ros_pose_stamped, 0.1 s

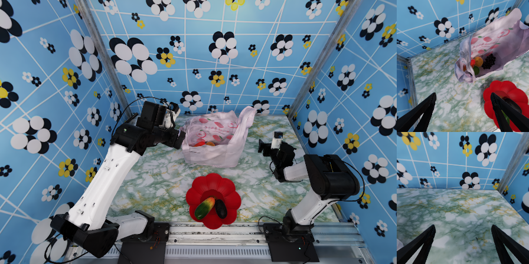R 423 -312 115, 97 -2 -24, -2 -100 2, 92. L 294 182 338, 66 -27 -71, -43 -90 -6, 92. Camera -136 78 842, 65 0 -76, 0 -100 0
right_pose: {position: {x: 0.4230, y: -0.3118, z: 0.1154}, orientation: {x: 0.788, y: -0.001, z: 0.615, w: 0.013}}
right_gripper: {position: 0.0922}
left_pose: {position: {x: 0.2938, y: 0.1816, z: 0.3382}, orientation: {x: 0.898, y: -0.215, z: 0.379, w: 0.057}}
left_gripper: {position: 0.0922}

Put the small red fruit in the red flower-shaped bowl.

left_pose: {position: {x: 0.2874, y: 0.1521, z: 0.3435}, orientation: {x: 0.917, y: -0.226, z: 0.323, w: 0.056}}
